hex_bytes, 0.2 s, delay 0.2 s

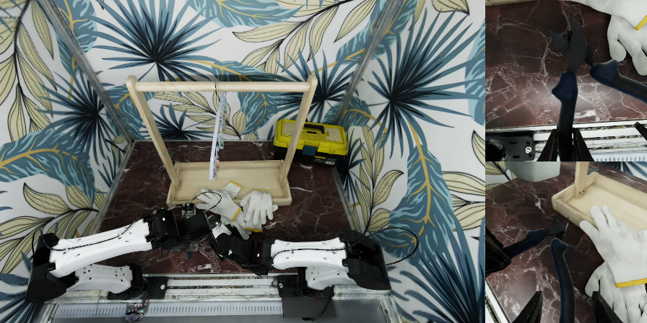R -86 743 254, -58 57 57, 70 -1 72, 47. L -177 744 230, 0 97 25, 100 1 -6, 15. Camera 888, 1 78 62, 100 -2 0

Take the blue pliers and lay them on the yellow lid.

8008008007ED7FD803FFF7FF8057FE7F58017FFFFF
